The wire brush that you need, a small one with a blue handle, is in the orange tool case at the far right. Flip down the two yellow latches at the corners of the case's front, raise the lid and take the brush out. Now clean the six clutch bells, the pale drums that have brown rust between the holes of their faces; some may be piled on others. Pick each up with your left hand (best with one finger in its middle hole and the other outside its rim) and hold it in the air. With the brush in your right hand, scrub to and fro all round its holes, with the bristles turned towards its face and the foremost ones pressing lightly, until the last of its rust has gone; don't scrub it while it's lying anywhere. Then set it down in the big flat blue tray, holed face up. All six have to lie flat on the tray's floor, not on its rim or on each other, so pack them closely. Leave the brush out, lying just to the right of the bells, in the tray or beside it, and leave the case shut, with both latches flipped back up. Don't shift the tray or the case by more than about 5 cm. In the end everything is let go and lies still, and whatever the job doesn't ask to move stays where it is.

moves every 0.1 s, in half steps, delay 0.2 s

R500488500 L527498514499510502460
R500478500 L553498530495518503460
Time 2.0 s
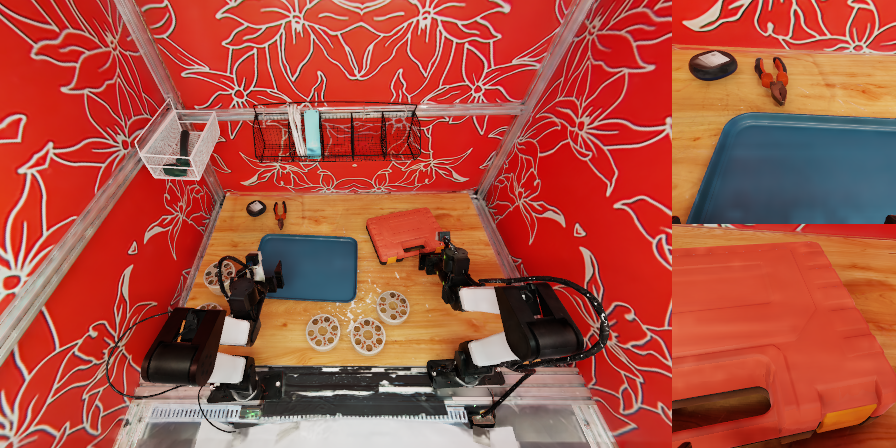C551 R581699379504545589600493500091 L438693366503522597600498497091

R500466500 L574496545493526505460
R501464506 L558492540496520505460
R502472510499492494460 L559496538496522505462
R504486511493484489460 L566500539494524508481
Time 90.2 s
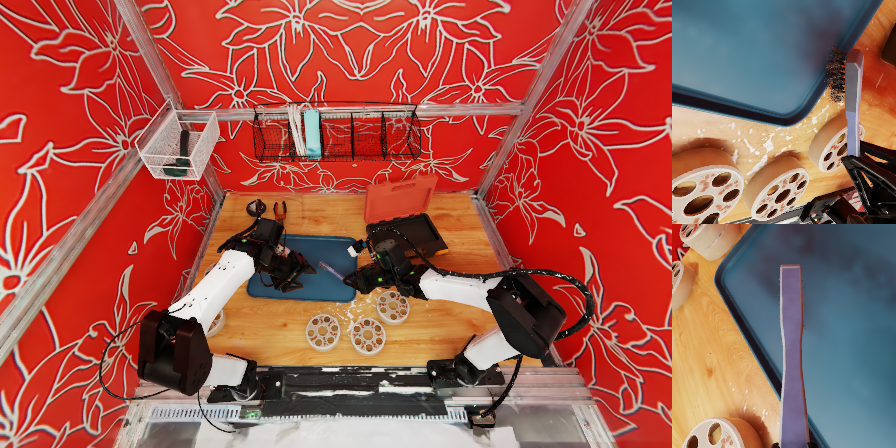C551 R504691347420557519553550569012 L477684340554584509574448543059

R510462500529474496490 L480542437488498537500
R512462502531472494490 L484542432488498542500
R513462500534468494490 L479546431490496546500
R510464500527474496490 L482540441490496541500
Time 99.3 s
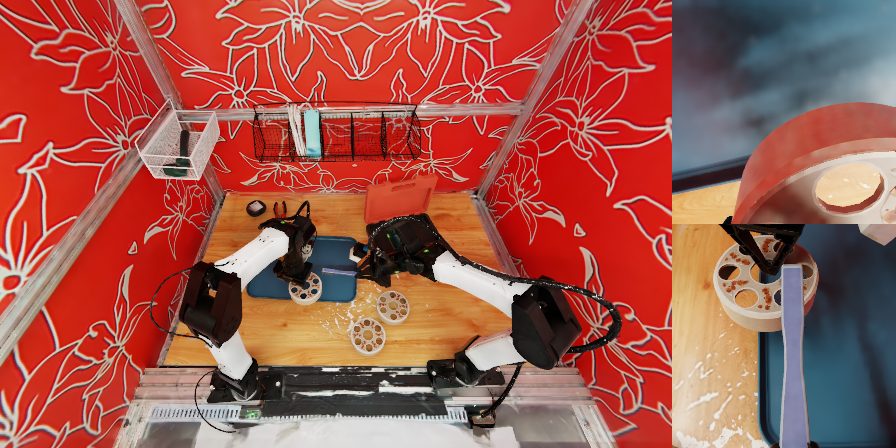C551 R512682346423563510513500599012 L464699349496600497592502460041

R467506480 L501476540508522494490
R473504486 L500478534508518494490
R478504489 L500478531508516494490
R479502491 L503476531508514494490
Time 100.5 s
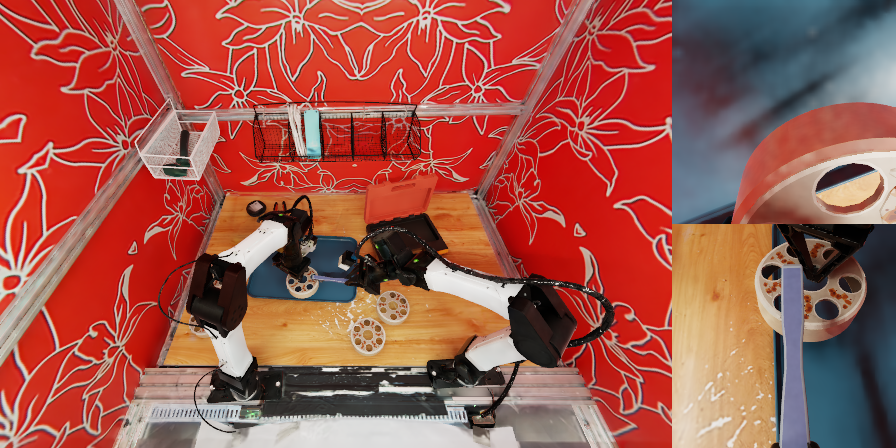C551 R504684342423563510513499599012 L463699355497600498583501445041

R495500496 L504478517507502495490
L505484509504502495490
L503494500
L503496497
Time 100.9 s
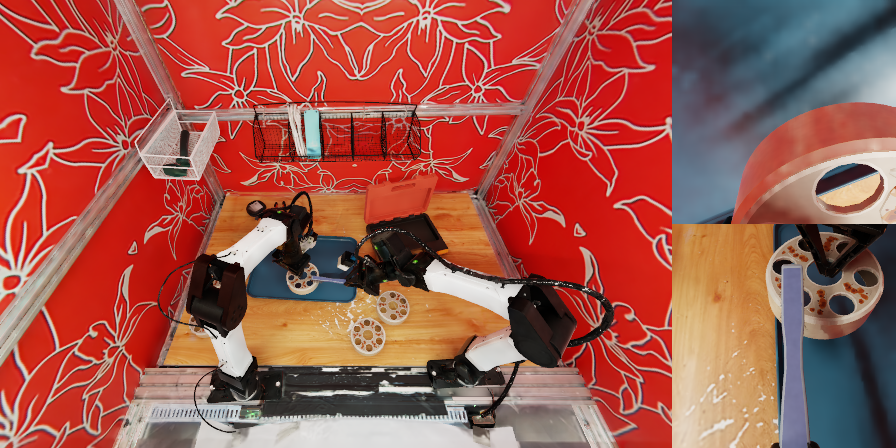C551 R504684341423563510513500599012 L463697358498600501583502444041

L503496500
L503496500
L502496501
L502496501
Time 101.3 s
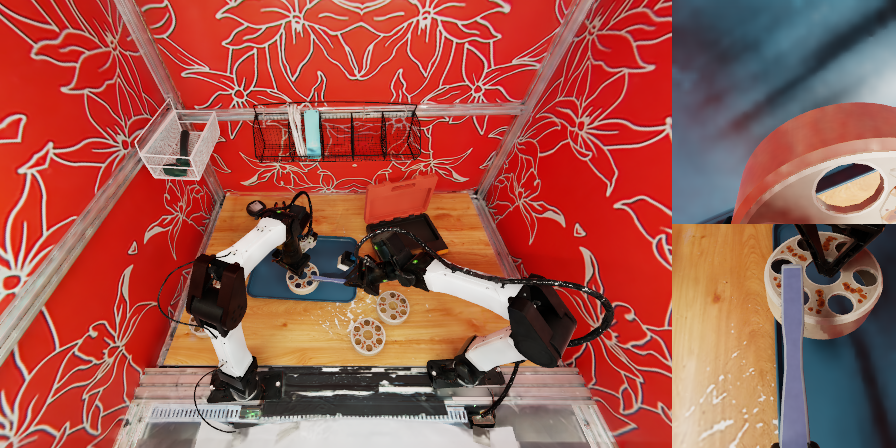C551 R504684341423563510513500599012 L463696357499600500582501443041

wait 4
R504510524
R506520549500498497490
R511526571499498494490
R511518584
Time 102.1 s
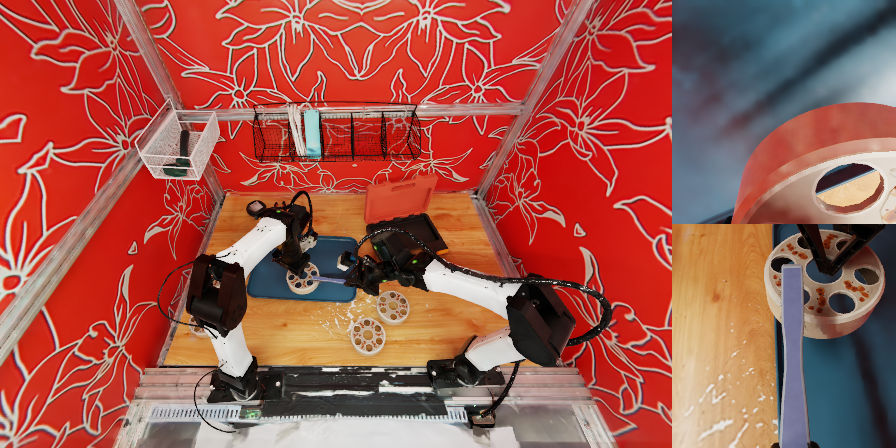C551 R504687343424565509513501599012 L463696358499600500582501443041

R489494576504496495490
R469486565502494491490
R452480549500496487490
R448482532499498486490
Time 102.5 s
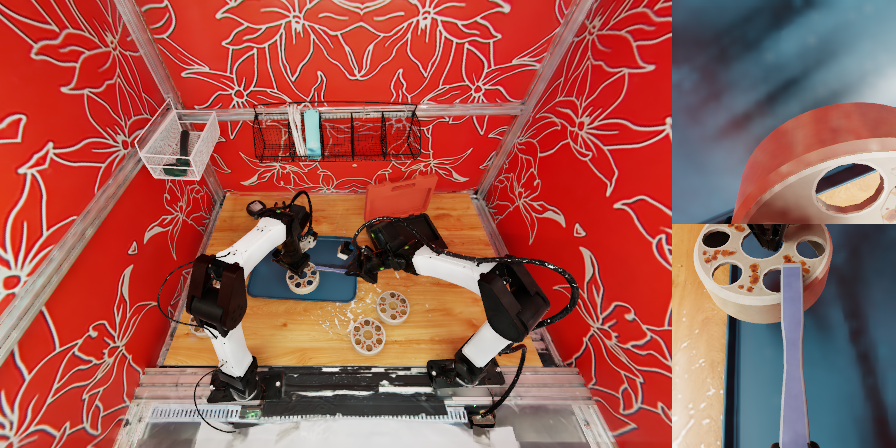C551 R503690357426567510515501599012 L463696358499600501582501443041

R450490498498496483490
R454498480496498483490
R481522479492502481490
R505544488488504480490
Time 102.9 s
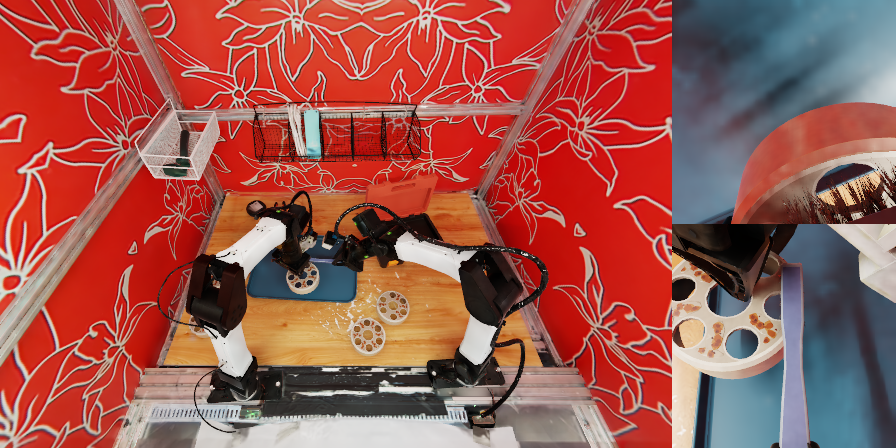C551 R492687360430570509511498599012 L463696358499600500582501443041

R522548508490508481490
R529544519491512480490
R526542522491510482490
R525540520491510482490
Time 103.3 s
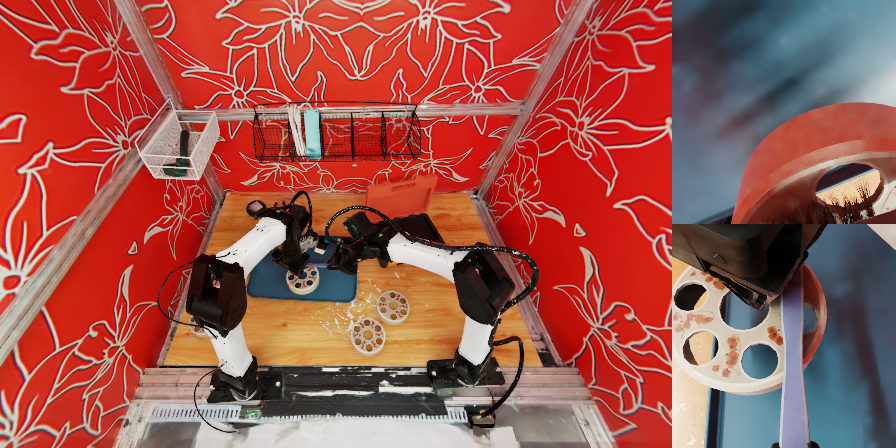C551 R490689358432573508511499599012 L463696357499600500582501443041

R524520496493506489490
R523504472494502495490
R531522494492506488490
R539540522491510480490
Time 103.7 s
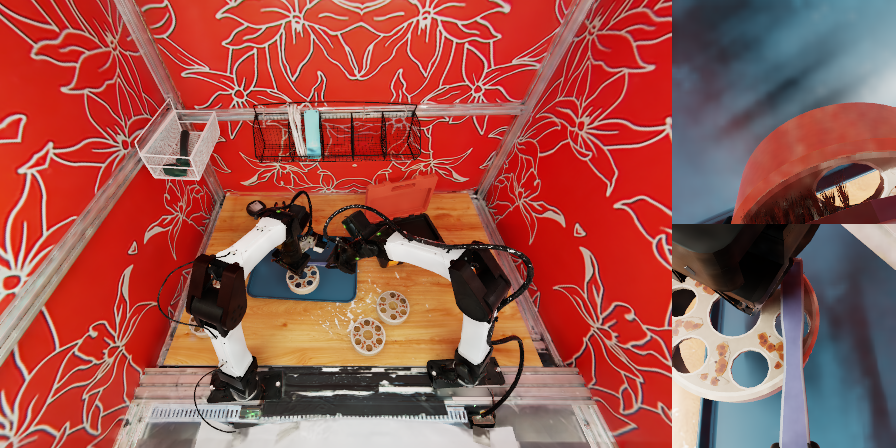C551 R489689359432572509511499599012 L463696358499600500582501443041

R532522505493506486490
R525502479495500493490
R531522494492504488490
R539542519489508478490
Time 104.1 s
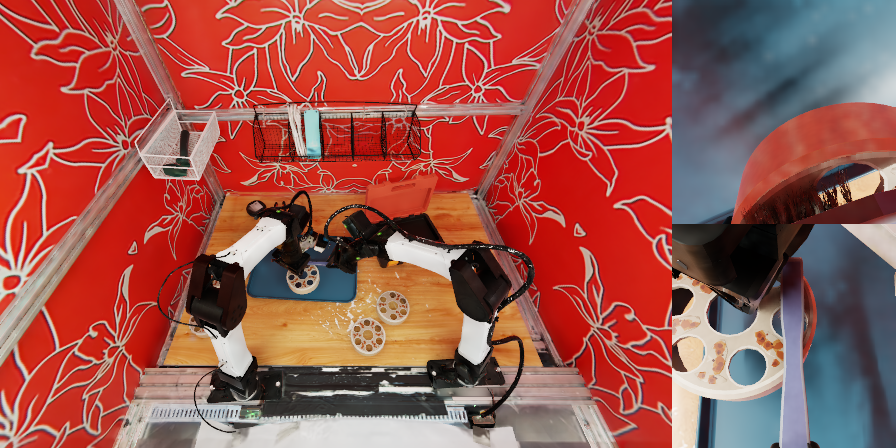C551 R490689360432572509512499599012 L463696358500600501582501443041

R541514510491506482490 L500500500502490501490
R543488492493504486490 L500500500502482501490
R547468471496502492490 L497500500500476500490
R550478471498500496490 L497500500500470500490
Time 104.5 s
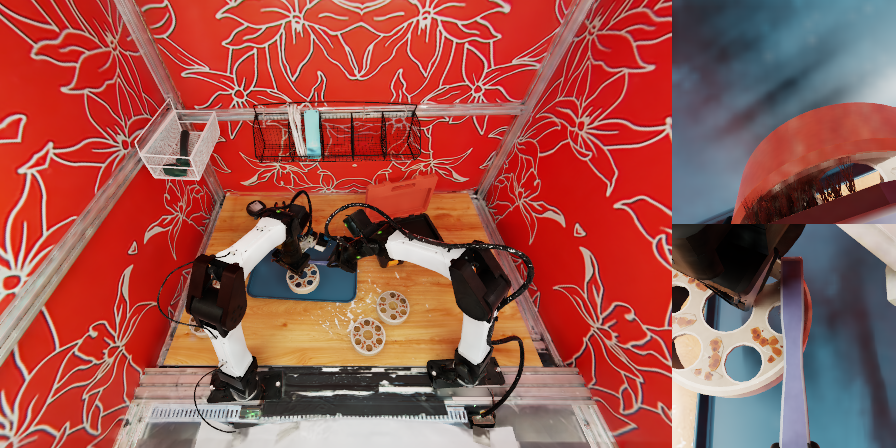C551 R491689361432573509513500599012 L463696358500600501583501445041

R548492477500496503490 L497504500499464502490
R540516486500498500490 L498508499497472500490
R532526490498498496490 L497510500499482502490
R538532498495502488490 L499510502499490502490
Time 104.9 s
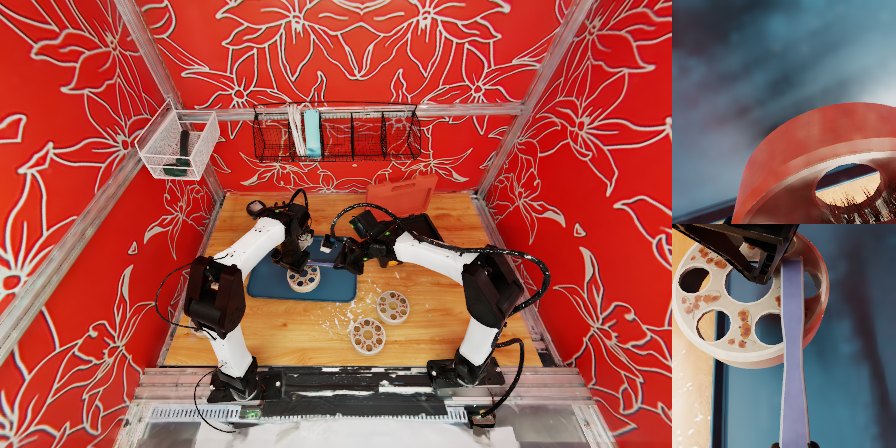C551 R496687358433574509513500599012 L463695358500600502589501455041

R552538506492506481490 L499510502499494502490
R554536510491506482490 L499510502
R554534513490506484490 L499510502
R532522495490500490490 L498510499
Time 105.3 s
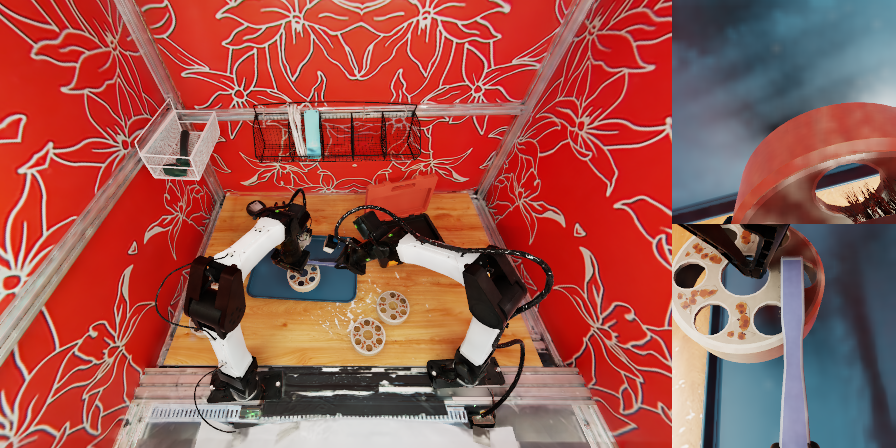C551 R497688359432572510513498599012 L463695358500600502592501460041

R511510478494496495490 L498510496
R523522488492500488490 L498510496
R546536504491506482490 L498508496
R530522491492502488490 L497508497
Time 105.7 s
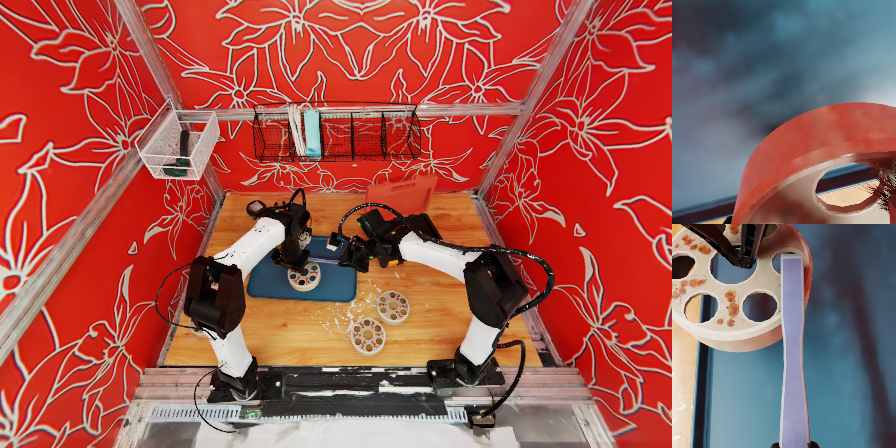C551 R499688360432572511514498599012 L463695358500600503592501461041

R510510475494496495490 L497508497
R527524486492500488490 L497508497
R550536502490506481490 L498508496
R542522490490506484490 L500508497496492502490
R532508477490504487490 L498508499497486500490
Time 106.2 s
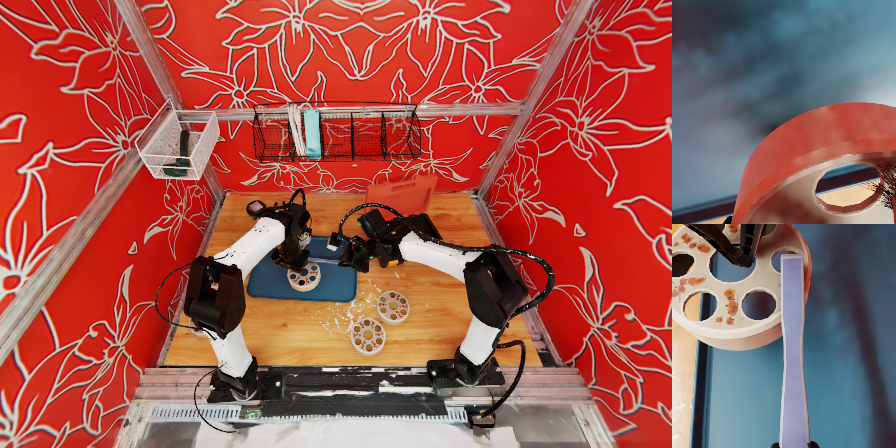C551 R499688361432572511514498599012 L463695358500600502592501461041

R523496469492502488490 L498504499497482500490
R518486466494500492490 L500500500500482500490
R514482465495500493490 L500500500500484500490
R508478468 L500500500500486500490
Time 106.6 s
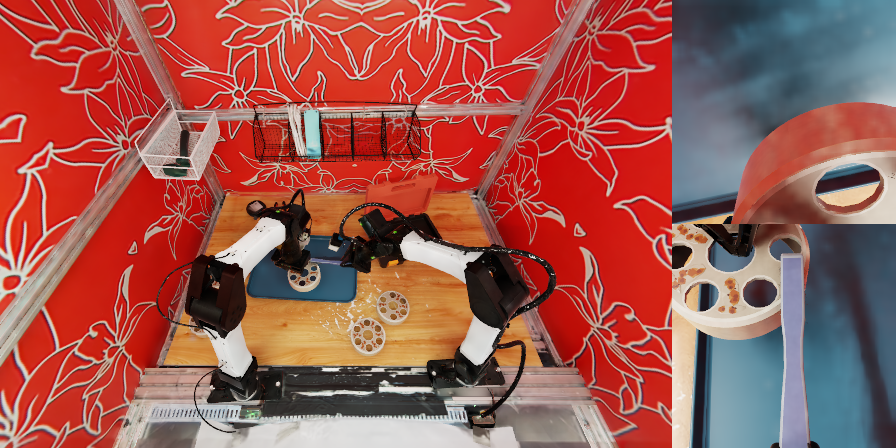C551 R501689360434574511515499599012 L463696358499600501594501466041

R507476472496500499490 L500500500500488500490
R507476479 L500500500500490500490
R508486484500500503490 L500500500500480500490
R507494485501498506490 L499500502500472500490
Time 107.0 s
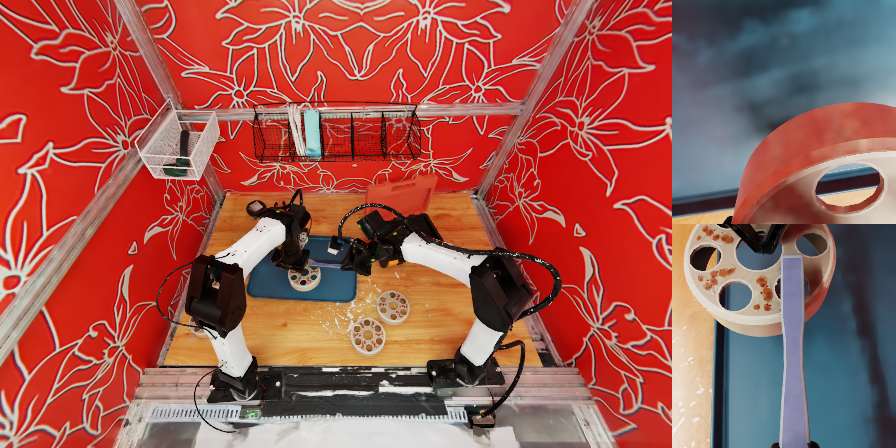C551 R501688357435576509514500599012 L463696358499600501596501473041

R507498488502496507490 L499500502500466500490
R504490493502496507490 L499500502500474500490
R505488491501496506490 L502500501500484500490
R506488489 L502500501500492500490
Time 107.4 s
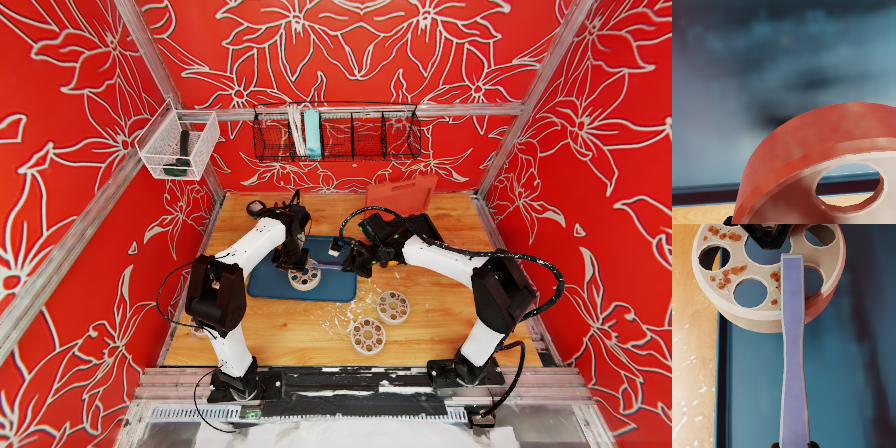C551 R501689356434575510514499599012 L463696357499600501599501486041

R508488491
R508486491
R506486492
R502488494
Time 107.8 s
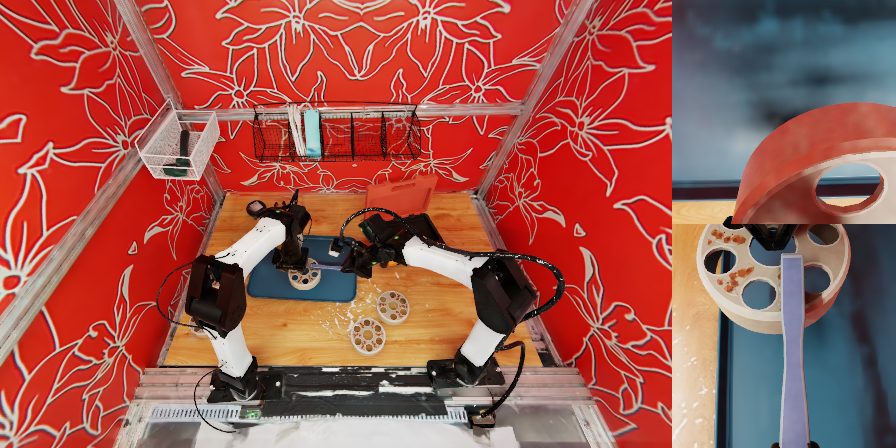C551 R501689355434574509513500599012 L463696357499600501599501489041

R503494497
hold
hold
hold
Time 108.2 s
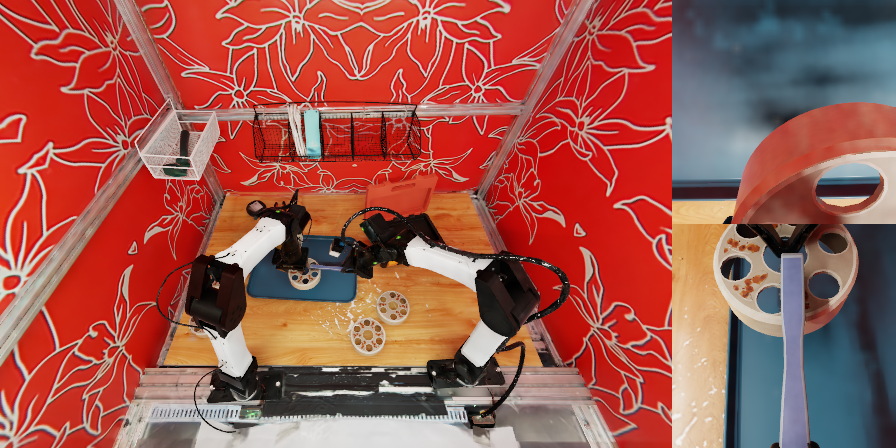C551 R502687354433573508512500599012 L463696357499600501599501489041

hold
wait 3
R505508504497500485490 L500498503501494498490
R511516506494500469490 L500498503501490498490
R520520511495502468490 L502498501501490498490
